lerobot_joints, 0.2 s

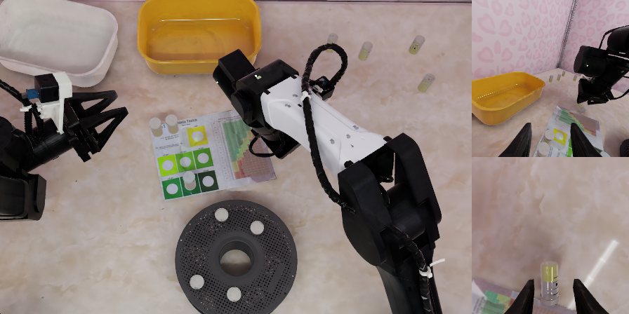R joints 32 133 107 -65 24 88, 411 -122 41, 20 -34 -92, -83 -56 3, 41. L joints 3 117 39 82 61 -17, 414 176 150, 53 -85 3, -83 -51 23, 42. Camera 20 -6 877, 38 -2 -92, -1 -100 2
{"right_j1.pos": 32.3, "right_j2.pos": 132.6, "right_j3.pos": 107.2, "right_j4.pos": -64.6, "right_j5.pos": 23.9, "right_j6.pos": 88.0, "right_grip.pos": 44, "left_j1.pos": 2.6, "left_j2.pos": 116.7, "left_j3.pos": 39.2, "left_j4.pos": 82.5, "left_j5.pos": 60.9, "left_j6.pos": -17.2, "left_grip.pos": 45}

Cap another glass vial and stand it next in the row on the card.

{"right_j1.pos": 32.1, "right_j2.pos": 129.7, "right_j3.pos": 107.6, "right_j4.pos": -65.2, "right_j5.pos": 22.4, "right_j6.pos": 72.5, "right_grip.pos": 45, "left_j1.pos": 2.6, "left_j2.pos": 116.7, "left_j3.pos": 39.2, "left_j4.pos": 82.5, "left_j5.pos": 60.9, "left_j6.pos": -17.2, "left_grip.pos": 45}
